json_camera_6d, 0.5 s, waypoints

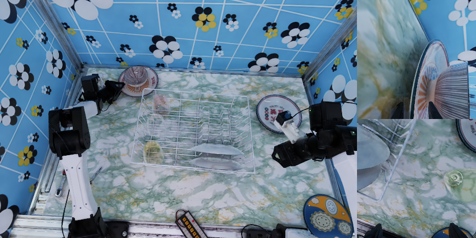R 336 106 681, -11 26 96, 93 -32 19, 69. L -274 -156 1035, 48 -45 75, 45 -60 -65, 27. Camera 865, 1 -47 -88
{"right": {"position": [0.336, 0.106, 0.681], "rotation": [-0.359, -0.910, 0.206, 0.927, -0.322, 0.194], "gripper": 0.069}, "left": {"position": [-0.274, -0.156, 1.035], "rotation": [-0.751, -0.655, 0.084, 0.455, -0.605, -0.654], "gripper": 0.027}}

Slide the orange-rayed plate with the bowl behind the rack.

{"right": {"position": [0.336, 0.106, 0.681], "rotation": [-0.360, -0.910, 0.207, 0.926, -0.323, 0.194], "gripper": 0.070}, "left": {"position": [-0.273, -0.158, 1.036], "rotation": [-0.751, -0.655, 0.085, 0.455, -0.607, -0.652], "gripper": 0.028}}
